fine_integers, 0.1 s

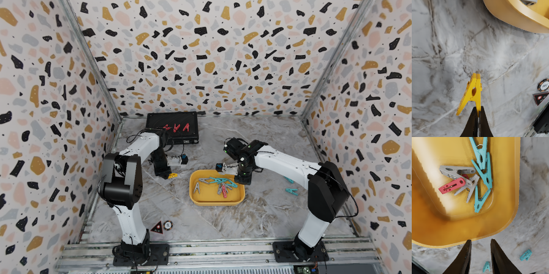R 271 -99 98, 12 -4 -99, 97 -23 12, 25. L 298 239 73, -18 -11 -98, -94 -27 20, 3. Camera -134 80 879, 64 -3 -77, -2 -100 2
27103,-9902,9780,23823,18805,997,2519,29777,23916,7312,23564,-17683,-1165,335

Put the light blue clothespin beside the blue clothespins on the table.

27300,-8707,9986,23851,18299,1381,2582,29782,26251,6526,22388,-19231,-1319,0
